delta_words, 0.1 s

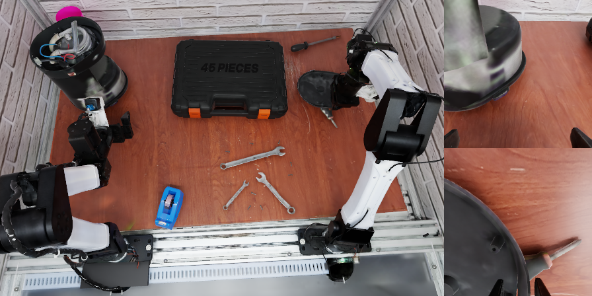R 378 804 458, 0 100 0, -2 0 -100, 25. L -335 774 394, -4 42 90, 100 -2 5, 94. Camera 856, 1 94 35, 100 -1 0

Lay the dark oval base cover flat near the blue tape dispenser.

R left 1 down 6 near 1 tipleft 1 open 1
